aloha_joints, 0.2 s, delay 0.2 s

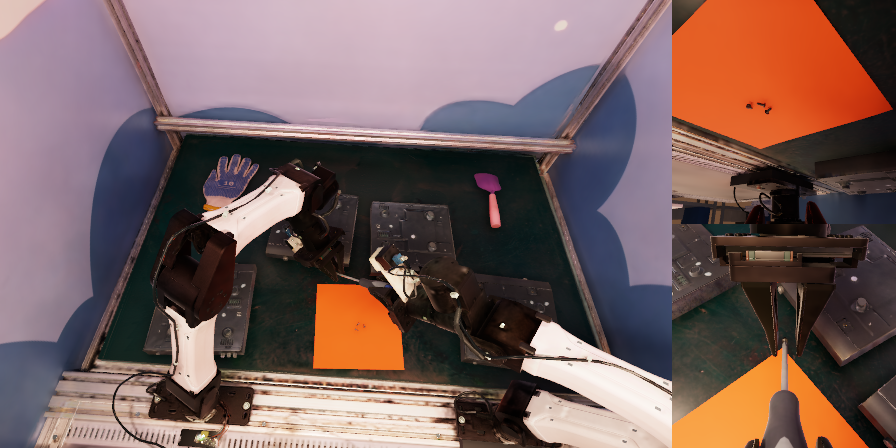R joints 56 59 41 -18 0 0, 197 -32 199, 47 66 -58, 81 -58 0, 26. L joints -27 113 90 -73 35 -82, 258 52 122, -35 -45 -82, 81 -59 -2, 21. Camera -92 43 851, 55 2 -84, 6 -100 2
[-0.477, 1.971, 1.576, -1.273, 0.603, -1.423, 0.21, 0.977, 1.032, 0.720, -0.306, 0.001, -0.001, 0.26]

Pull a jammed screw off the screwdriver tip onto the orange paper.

[-0.477, 1.971, 1.576, -1.276, 0.603, -1.424, 0.00, 0.977, 1.032, 0.720, -0.306, 0.001, -0.001, 0.00]
